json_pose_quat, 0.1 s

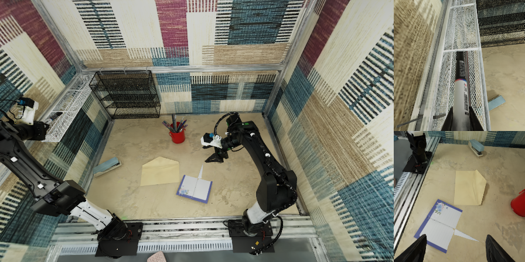R 268 -111 241, -7 81 -58, 100 8 0, 69. L 312 541 414, 77 16 -61, 4 -98 -21, 16. Camera -132 -74 906, 63 1 -78, -2 -100 -2
{"right": {"position": [0.268, -0.111, 0.241], "rotation": [0.337, -0.602, -0.654, -0.310], "gripper": 0.069}, "left": {"position": [0.312, 0.541, 0.414], "rotation": [0.104, -0.898, 0.028, -0.427], "gripper": 0.016}}

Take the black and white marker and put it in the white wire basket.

{"right": {"gripper": 0.070}, "left": {"position": [0.334, 0.553, 0.397], "rotation": [0.102, -0.905, 0.015, -0.414], "gripper": 0.000}}
